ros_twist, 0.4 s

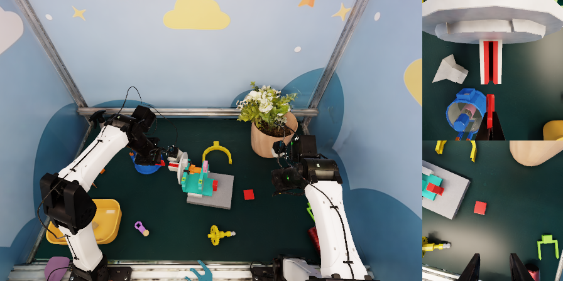R 256 -295 230, 41 10 -91, 26 -97 1, 36. L 364 136 184, 11 -28 -95, -98 16 -16, 3. Camera -117 -63 898, 63 0 -77, 0 -100 0

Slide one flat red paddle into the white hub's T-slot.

right_twist: {linear: {x: 0.000, y: 0.000, z: 0.000}, angular: {x: 0.00, y: 0.00, z: 0.00}}
right_gripper: {position: 0.035}
left_twist: {linear: {x: 0.000, y: -0.002, z: 0.000}, angular: {x: 0.00, y: 0.00, z: 0.00}}
left_gripper: {position: 0.000}
